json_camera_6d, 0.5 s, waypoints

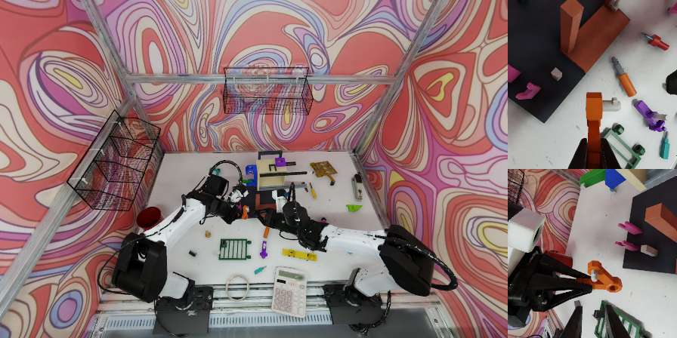R 18 174 811, -77 -14 62, 54 35 77, 19. L -62 186 842, 53 38 76, 66 37 -65, 10. Camera 890, 1 -64 -77
{"right": {"position": [0.018, 0.174, 0.811], "rotation": [0.324, -0.927, 0.189, 0.543, 0.346, 0.765], "gripper": 0.019}, "left": {"position": [-0.062, 0.186, 0.842], "rotation": [0.530, -0.846, 0.055, 0.662, 0.373, -0.651], "gripper": 0.010}}

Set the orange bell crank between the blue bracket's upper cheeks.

{"right": {"position": [0.018, 0.174, 0.811], "rotation": [0.322, -0.927, 0.190, 0.546, 0.346, 0.763], "gripper": 0.019}, "left": {"position": [-0.116, 0.128, 0.820], "rotation": [0.552, -0.833, -0.043, 0.617, 0.442, -0.651], "gripper": 0.000}}
